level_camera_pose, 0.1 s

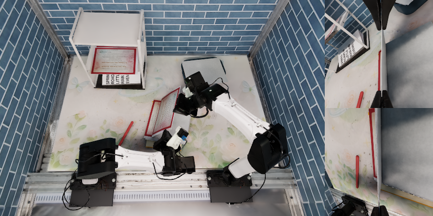R 75 789 399, -54 83 11, 81 55 -19, 2. L 31 822 306, -4 34 94, 79 59 -18, 2. Camera 963, 2 89 46, 100 -2 0
R519697350446583511581555481002 L508705326496534594579559482002

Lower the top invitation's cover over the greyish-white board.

R518698351444582512580557482000 L508705326496534594579559482000
